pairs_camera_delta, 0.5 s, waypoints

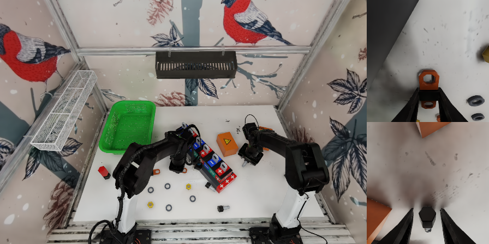R 336 201 966, 6 57 82, 75 51 -41, 46. L -26 240 938, 0 64 77, -21 75 -62, 31. Camera 887, 0 -64 -77

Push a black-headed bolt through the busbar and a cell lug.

R: position x=+0 y=-4 z=-5 rotation rx=+0.0 ry=+0.1 rz=+0.1 grip=-46 | L: position x=+1 y=-8 z=-11 rotation rx=+0.6 ry=+0.4 rz=-0.3 grip=-31
